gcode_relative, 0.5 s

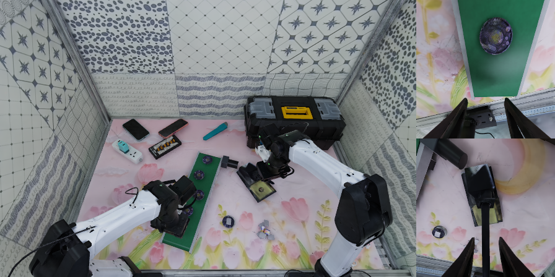R 330 -165 124, 12 4 -99, 31 -95 0, 37. L 155 176 85, 0 1 -100, -35 -94 -1, 58. Camera -111 59 887, 64 0 -77, 0 -100 0

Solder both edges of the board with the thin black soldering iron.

T1 G91 G1 X0.2 Y-0.5 Z-14.7 A-0.2 B0.2 C0.2 S37.5
T2 G91 G1 X0.0 Y0.0 Z0.0 A0.0 B0.0 C0.0 S57.4
